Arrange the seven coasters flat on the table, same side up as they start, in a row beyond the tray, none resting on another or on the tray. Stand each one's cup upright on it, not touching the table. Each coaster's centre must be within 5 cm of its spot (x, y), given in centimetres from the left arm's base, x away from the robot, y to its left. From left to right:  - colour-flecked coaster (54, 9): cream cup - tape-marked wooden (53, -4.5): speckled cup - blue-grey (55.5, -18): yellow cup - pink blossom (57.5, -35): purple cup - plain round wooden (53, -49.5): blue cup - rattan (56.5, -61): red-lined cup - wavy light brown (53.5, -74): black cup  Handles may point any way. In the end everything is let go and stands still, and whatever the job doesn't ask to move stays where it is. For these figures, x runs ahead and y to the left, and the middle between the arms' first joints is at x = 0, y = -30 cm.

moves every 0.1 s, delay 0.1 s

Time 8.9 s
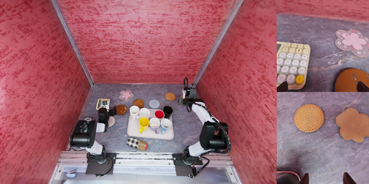C550 R592698392504582558600501493044 L436712387502537593600492501096

R472500475489490500500
R477502476490492500491
R480507478490493499491
R477508478489492499495
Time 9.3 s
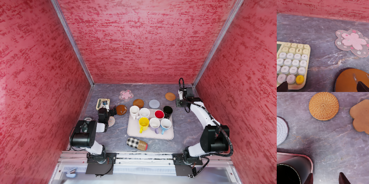C550 R583696386498586551600500503034 L436712387502537593600492501096

R479506481491493499500
R484504484493494499500
R487505486494495500500
R489506488494496500500
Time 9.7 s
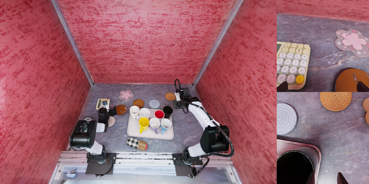C550 R577697381496589545600500510032 L436712387502537593600492501096

R490506489495497500500
R490507490495497499500
R490507490495497499500
R490508490495497499500
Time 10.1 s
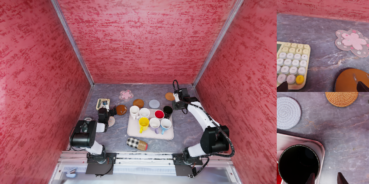C550 R574698379494591542599500513032 L436712387502537593600492501096

R493507492496498499500
R496506494497499500500
R498506495
R498506495
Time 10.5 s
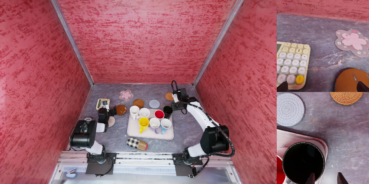C550 R572698378494591541599500515032 L436712387502537593600492501096

R498506495
R498506495
R498506495
R499506496
R499506496
R500505497
R500504497
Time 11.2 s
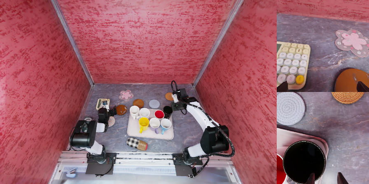C550 R572698377494592540599500515032 L436712387502537593600492501096

R500503499
hold
hold
hold
